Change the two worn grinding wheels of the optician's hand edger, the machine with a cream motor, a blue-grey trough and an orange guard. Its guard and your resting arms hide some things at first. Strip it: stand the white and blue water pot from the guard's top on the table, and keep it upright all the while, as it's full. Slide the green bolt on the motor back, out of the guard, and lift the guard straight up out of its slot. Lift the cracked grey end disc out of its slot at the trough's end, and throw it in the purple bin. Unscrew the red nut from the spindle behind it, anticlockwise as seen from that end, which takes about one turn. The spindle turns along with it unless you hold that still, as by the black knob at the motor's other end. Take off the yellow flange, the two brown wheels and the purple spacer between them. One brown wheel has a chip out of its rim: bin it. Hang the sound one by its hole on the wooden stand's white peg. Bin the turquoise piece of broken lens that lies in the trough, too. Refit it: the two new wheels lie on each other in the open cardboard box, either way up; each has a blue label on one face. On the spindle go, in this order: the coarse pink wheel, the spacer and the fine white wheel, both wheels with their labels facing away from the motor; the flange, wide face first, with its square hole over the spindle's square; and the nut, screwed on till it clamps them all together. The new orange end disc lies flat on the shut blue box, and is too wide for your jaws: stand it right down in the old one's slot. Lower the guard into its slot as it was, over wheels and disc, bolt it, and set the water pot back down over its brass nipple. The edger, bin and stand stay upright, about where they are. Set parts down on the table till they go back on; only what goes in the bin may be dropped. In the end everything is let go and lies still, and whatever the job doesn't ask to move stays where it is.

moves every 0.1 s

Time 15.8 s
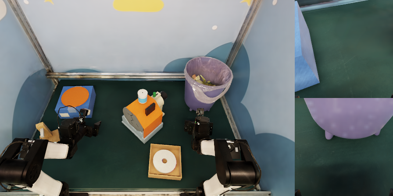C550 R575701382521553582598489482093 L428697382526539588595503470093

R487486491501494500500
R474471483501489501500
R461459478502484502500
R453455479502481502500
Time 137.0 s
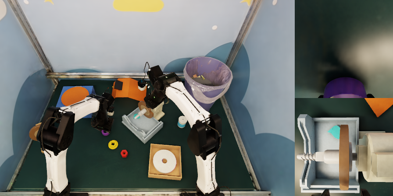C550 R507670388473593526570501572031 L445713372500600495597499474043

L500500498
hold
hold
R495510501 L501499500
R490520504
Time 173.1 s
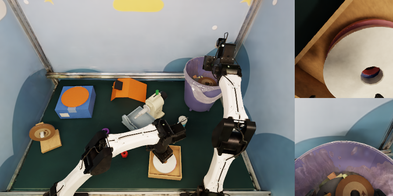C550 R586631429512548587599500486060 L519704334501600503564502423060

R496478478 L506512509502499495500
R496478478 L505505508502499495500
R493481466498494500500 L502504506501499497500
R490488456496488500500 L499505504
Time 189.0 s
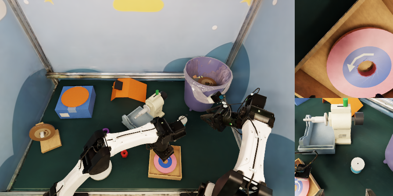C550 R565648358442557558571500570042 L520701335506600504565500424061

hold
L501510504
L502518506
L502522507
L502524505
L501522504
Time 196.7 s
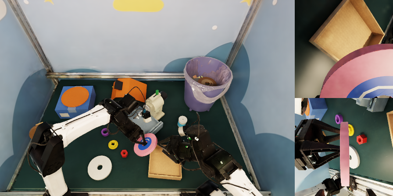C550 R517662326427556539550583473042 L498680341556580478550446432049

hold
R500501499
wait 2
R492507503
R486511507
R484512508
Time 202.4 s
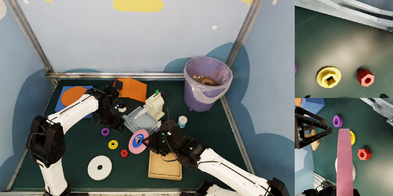C550 R499672337430561538563577491012 L464691363525597494585475454071

R485505515515492489490 L457528516498486519507
R486505514514492490490 L460525515498487518500
R487506515514491489490 L459525516499486518500
R487506516515491488490 L458525518499485519500
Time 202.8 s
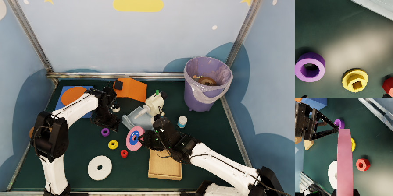C550 R495674341433563539570571507012 L454698368512599494592487464076

R488506514514492489490 L462522517500486517500
R488507515515490488490 L470518513500489513500
R488508517516489486490 L480512510501493509500
R487509521518488485490 L487509507502495506500
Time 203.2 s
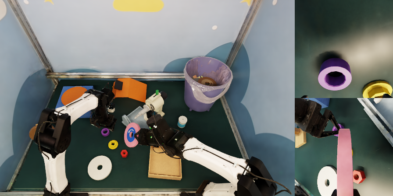C550 R491675345435564541575562522012 L448703371503600494596495471076

R488509521519487484490 L490511504501496505500
R491510521520487484490 L490517501500496504500
R493510522520487483490 L490523498499496504500
R495509523520487483490 L490527496498497505500
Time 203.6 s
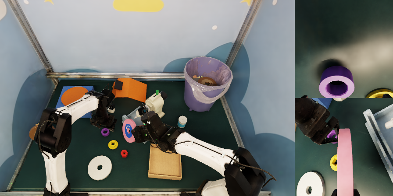C550 R487677353439565545579543545012 L447707372502600496596497471076

R496509523520487483490 L490528497498497504500
R498509523520487483490 L491520498499497504500
R500510524520487483490 L491513498499497504500
R504511526520488483490 L491507499500497504500
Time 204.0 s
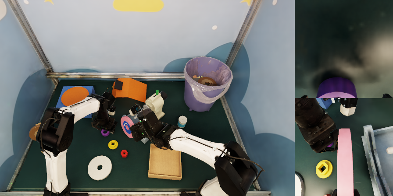C550 R485679359442565549575520563012 L447712372502600496596497471076

R505510525519489484490 L491506498499497504500
R505508519514492487490 L491506497498497504500
R504507516509495491490 L490505496498497504500
R504506514505498495490 L491505496498497504500
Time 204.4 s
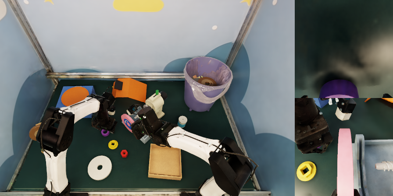C550 R486680364444564553570503571012 L446712372501600496596498472076

R505507514502500497490 L493504496498498503500
R506509513 L496502497
R505509512 L498501497
R504509510 L499500497
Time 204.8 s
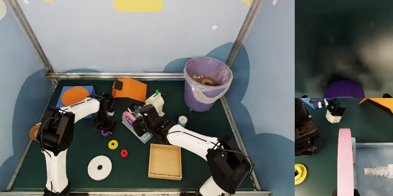C550 R487680368446564555571500571012 L445713372499600496596500474076

R502509508 L499500498
R501508505
R501508502
R501507501
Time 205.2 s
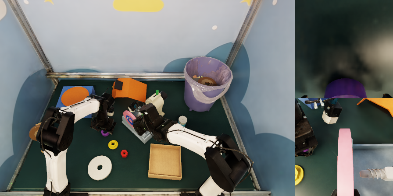C550 R487681369446563555570499571012 L445713371498600495597500474076

R501507501
R501507501
R501507501
R501507500
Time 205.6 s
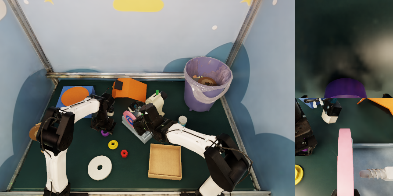C550 R488681369446564554570500571012 L445713371498600495597500474076

R501505500
R500502500
R500502500
R500501499
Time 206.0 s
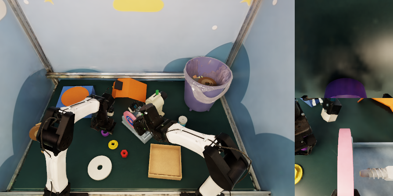C550 R488682370446565554570500571012 L445713371498600495597500474076

hold
hold
hold
R505500504 L501500500500500500460
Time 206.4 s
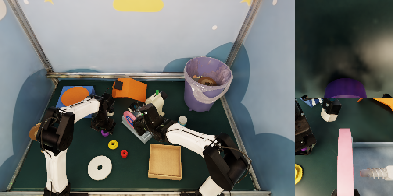C550 R488682370446565554571500571012 L445713371498600495597500474076

R510501509 L501500500500500500460
R514501513 L501500500500500500460
R516501514 L501499500500500500460
R514501512501497499490 L501499500500500500460
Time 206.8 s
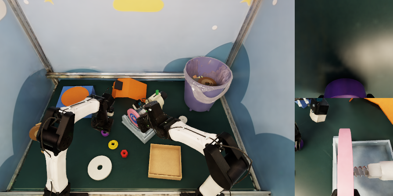C550 R493682374447565555573502569012 L445713371498600495597500474043

R512500511501496499490 L501499500500500500460
R507500507501496499490 L501492500
R501500502501496498490 L501486500
R498500499501496498490 L501482501
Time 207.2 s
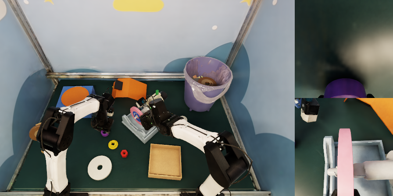C550 R496682377446564555572502569012 L445712371498600493597500474043

R497500498501497499490 L501484503
R498501498500497499490 L501484502
R498502498 L501484501
R498502498 L501482502
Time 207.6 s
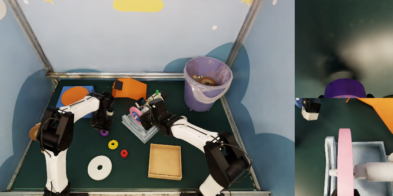C550 R495682377445564554571501570012 L444710371497600492597500474043

R499501498 L501480503503500499490
L502479504504500499490
L502479504504500499490
L502480504504500498490
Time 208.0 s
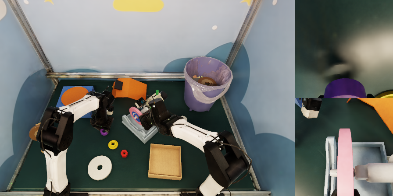C550 R495682377445564554570501571012 L444709370497600491597500474043

L502482504504500498490
L502484504504500498490
L502484504505500498490
L502484505505500498490
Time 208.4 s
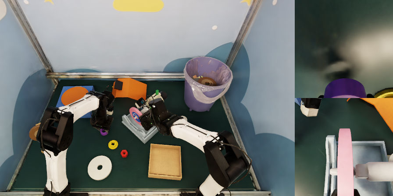C550 R495683376445565553570501571012 L444708370497600491597501474043

L502484505505500499490
L501486505505500499490
L501490504503500499490
L501496502
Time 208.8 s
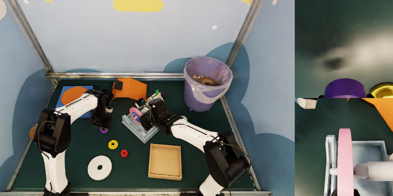C550 R495683376445565553570501571012 L445704371498600495597500474043

hold
hold
hold
L500502499
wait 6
R502499502
R504499505
R505498506
R507498508
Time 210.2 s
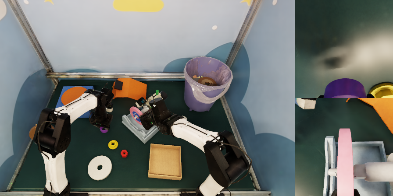C550 R496682377445564553571501571012 L445704372499600495597500474043

R508500509
R509502509
R509503509
R510503511
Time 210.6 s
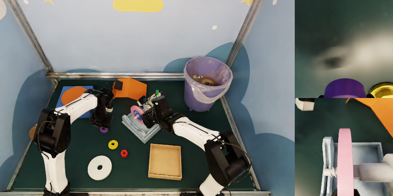C550 R497681378443564552569503572012 L445704372499600495597500474043

R511503513
R513503514502502498490
R514503515502503497490
R514502516502503497490
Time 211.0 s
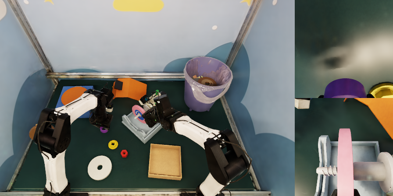C550 R499682380443565551569503572012 L445704372499600495597500474043

R511501514502503498490
R507501511502502498490
R506501508502502498490
R506501509502502498490
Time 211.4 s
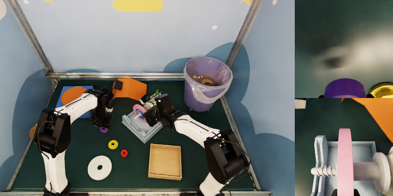C550 R500682381444565552569502572012 L445704372499600495597500474043

R506501509502502499490
R506501509502502499490
R505501508
R504500506
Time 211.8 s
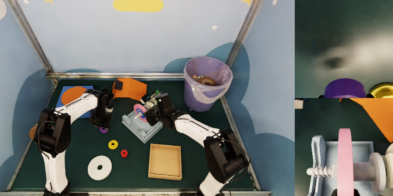C550 R502682382445565553570501572012 L445704372498600495597500474043

R502500504
hold
R497500499
R497500498
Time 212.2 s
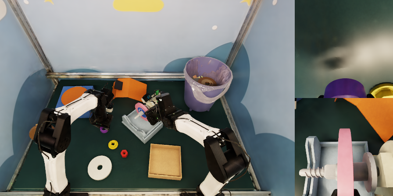C550 R502682384446565554571500570012 L445704372498600495597500474043

R497500498
R497500498
R497500498
R498500499
R498500499
hold
R498500499
hold
R503500504 L506499501507502496490
R508500508 L512498501514504493490
R510500511 L517494504521505489490
R514500515 L525482514528506485490
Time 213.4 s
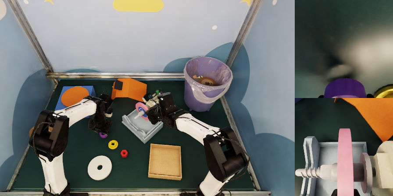C550 R503682385445564553570501571012 L444709367499600496596499473043

R510500511 L530476523532507483490
R506500507 L532477526532508482490
R502499503 L532479525532508483490
R501499502 L532479526532509483490
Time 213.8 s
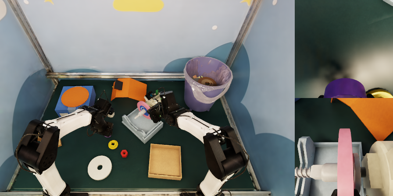C550 R506682387445564554570501571012 L450708367514597520594493467043

R501500502 L533475526533509482490
R502499502 L534471527534509482490
R501499502500500499517 L534468526535509482490
R501500502500501499517 L534465525535509482490
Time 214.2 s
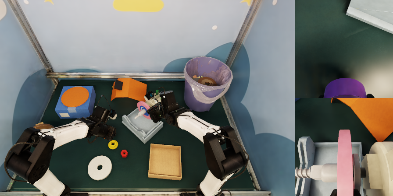C550 R505682387445564553570501571013 L455709367525590536591490460043

R502500502500501499515 L532461524536509481490
R504508497497501498500 L531458523536509481490
R513504486495501497500 L530454521537509481490
R521495477495501497500 L531451519537509480490
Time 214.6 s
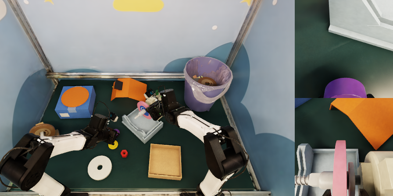C550 R506679389445562556570499571028 L461708367540574554587488452043

R527486468496500498500 L531449517537509481490
R529478460 L530446517536509481490
R521482464498498500500 L526447517532508484490
R519490461496497500500 L525448517530507485490
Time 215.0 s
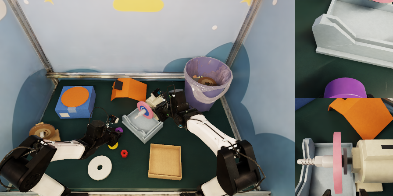C550 R513671383445560558572497570028 L465704368551558564583489445043

R519497458495496500500 L525453515528507486490
R523498453494496500500 L526459511527507486490
R524492451496496500505 L526460511527507486490
R522489451497495501505 L527457511528507486490
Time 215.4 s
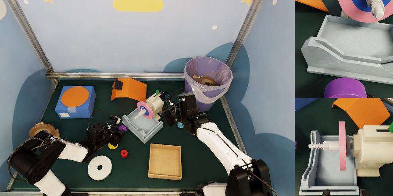C550 R521665372444559558571497571032 L471701369559542569579490439043

R522492450496495501500 L528453512529507486490
R521495450495495500500 L529452512529507485490
R521497449494495500500 L529452512529507485490
R518499451493494500500 L528452512528507486490
